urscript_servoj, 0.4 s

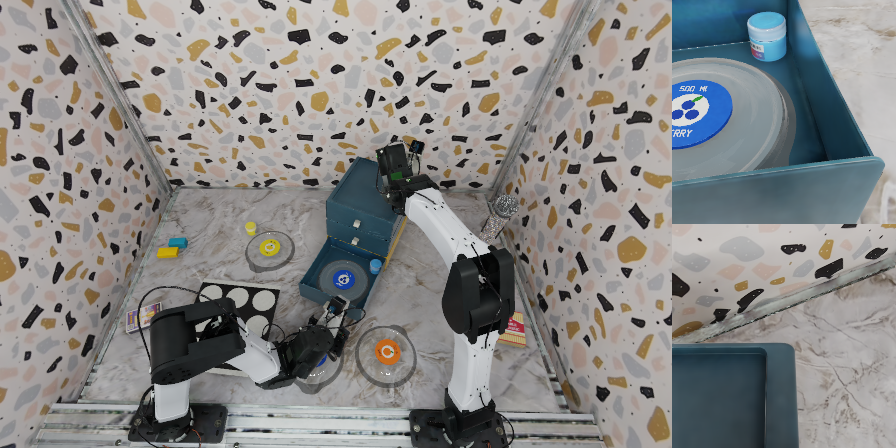R joints 19 113 105 -37 34 29, 527 -223 235, 73 -34 -59, -42 -91 1, 14. L joints -69 110 33 52 -32 -13, 240 -54 48, 78 -51 -36, -55 -84 -1, 0. Camera -139 -43 866, 64 1 -77, 2 -100 0
servoj([0.3365, 1.9786, 1.8303, -0.6419, 0.5915, 0.5058]) # right
rq_move(218) # right
servoj([-1.2107, 1.9145, 0.5821, 0.9011, -0.5601, -0.2325]) # left
rq_move(255) # left

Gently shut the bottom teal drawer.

servoj([0.3366, 1.9887, 1.8387, -0.6645, 0.5921, 0.5053]) # right
rq_move(255) # right
servoj([-1.1742, 1.9534, 0.6298, 0.9267, -0.5305, -0.2091]) # left
